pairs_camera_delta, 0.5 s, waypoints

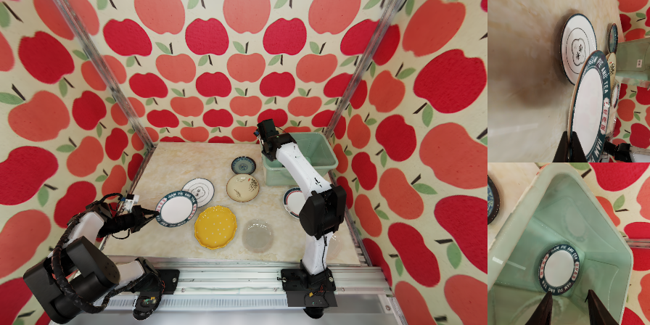R 157 -64 777, 32 -5 95, 64 -73 -25, 36. L -376 219 703, 62 -3 79, 55 -70 -45, 5. Camera 793, 0 -63 -77

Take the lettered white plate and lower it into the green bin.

R: position x=-139 y=+103 z=-110 rotation rx=+3.4 ry=-4.0 rz=-15.9 grip=-1 | L: position x=+118 y=-103 z=+42 rotation rx=+2.0 ry=+14.9 rz=+13.1 grip=-5
